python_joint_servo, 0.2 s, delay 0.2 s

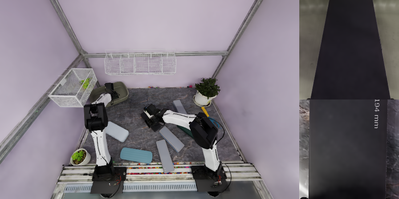R joints 47 121 86 -30 2 7, 348 44 28, 33 26 -91, 62 -78 0, 71. L joints 6 132 103 -20 -15 -14, 588 412 63, 60 32 -74, 44 -90 -3, 68. Camera -53 57 795, 63 0 -77, -1 -100 -1
right.servo_j([0.814, 2.112, 1.494, -0.529, 0.040, 0.118])
right.gripper.move(0.071)
left.servo_j([0.110, 2.307, 1.794, -0.351, -0.255, -0.247])
left.gripper.move(0.068)

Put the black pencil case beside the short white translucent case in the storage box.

right.servo_j([0.816, 2.151, 1.485, -0.500, 0.041, 0.120])
right.gripper.move(0.026)
left.servo_j([0.108, 2.323, 1.756, -0.306, -0.244, -0.255])
left.gripper.move(0.079)
